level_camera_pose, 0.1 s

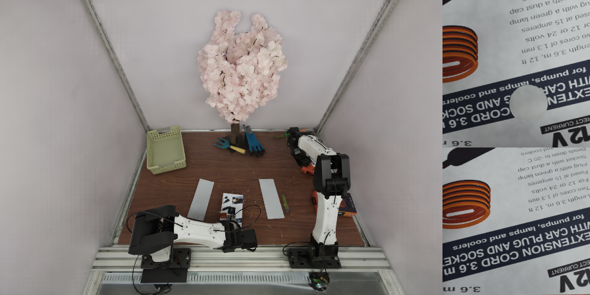R 439 811 561, 54 84 8, 17 -2 -99, 39. L 19 859 214, 4 92 39, 99 1 -14, 39. Camera 887, -2 77 64, 100 2 0
R610703390554584508517498401039 L505715303504592539599501486039

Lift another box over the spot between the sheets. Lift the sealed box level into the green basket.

R609698390554584508517498401036 L505710304505592540599501486037
